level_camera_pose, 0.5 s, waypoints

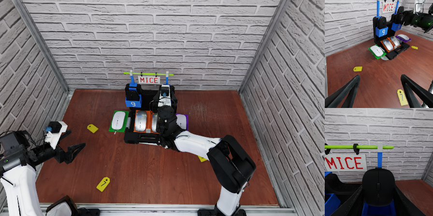R 24 596 571, 6 -5 100, 100 -1 -6, 56. L -335 636 358, 57 40 72, 78 0 -62, 91. Camera 881, 1 77 63, 100 -2 0
R506649393506495600600499494056 L416659339557540572578500438091

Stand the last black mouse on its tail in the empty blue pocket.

R507655393506497600600500494050 L416659339557540572578500438092
